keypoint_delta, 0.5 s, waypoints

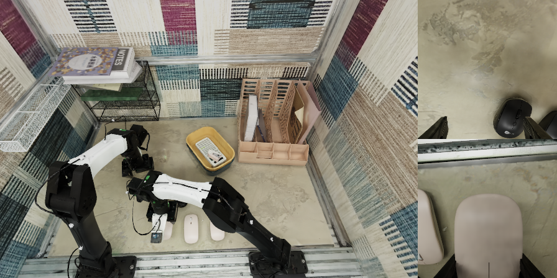R -176 815 255, 2 98 -20, -100 2 2, 55. L -301 783 446, 0 100 -2, 96 1 29, 76. Camera 875, -1 78 63, 100 1 0

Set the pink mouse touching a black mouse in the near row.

R499539498458499493539496488 L500500500504500501496500499
